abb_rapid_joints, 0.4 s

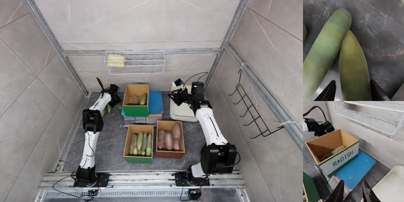R joints 0 86 78 -22 -42 -22, 425 -193 323, 64 67 -37, 72 -69 0, 30. L joints -7 150 135 -56 -9 -48, 581 256 34, 35 12 -93, 64 -75 15, 56. Camera -109 -72 913, 63 1 -78, -1 -100 -2
T_ROB_R: MoveAbsJ [0.1,85.7,78.0,-22.2,-41.8,-21.6], vmax, fine, tool0;
T_ROB_R: g_MoveTo 30.3;
T_ROB_L: MoveAbsJ [-7.3,149.6,134.6,-55.6,-9.3,-47.7], vmax, fine, tool0;
T_ROB_L: g_MoveTo 55.9;

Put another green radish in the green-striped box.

T_ROB_R: g_MoveTo 30.2;
T_ROB_L: MoveAbsJ [-6.9,151.6,135.1,-53.2,-9.6,-47.5], vmax, fine, tool0;
T_ROB_L: g_MoveTo 56.6;
